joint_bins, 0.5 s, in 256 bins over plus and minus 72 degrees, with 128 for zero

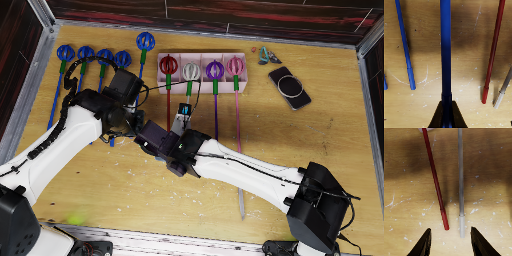R joints 59 110 86 -47 22 66, 274 36 104, 48 7 -88, -14 -98 -16, 50. L joints -26 94 73 -53 -4 -21, 323 158 115, 27 -7 -96, -9 -100 5, 11. Camera 1 6 846, 40 -2 -92, 0 -100 2

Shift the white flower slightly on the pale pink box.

130 130 127 129 130 127 135 128 130 123 132 128 128 28
